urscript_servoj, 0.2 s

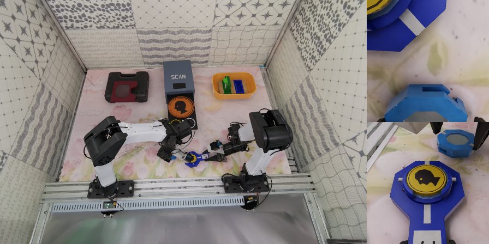R joints 7 98 21 -19 -64 -99, 138 -138 13, -14 89 -43, 99 16 1, 30. L joints -60 104 64 -49 -1 63, 157 37 26, 1 0 -100, -84 55 -1, 73. Camera -187 -10 941, 49 -2 -87, -4 -100 0
servoj([0.1135, 1.7187, 0.3712, -0.3360, -1.1233, -1.7198]) # right
rq_move(170) # right
servoj([-1.0508, 1.8222, 1.1135, -0.8556, -0.0252, 1.0992]) # left
rq_move(47) # left

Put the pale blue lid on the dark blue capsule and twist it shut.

rq_move(200) # right
servoj([-1.0522, 1.8627, 1.0974, -0.8171, -0.0275, 1.0863]) # left
rq_move(44) # left
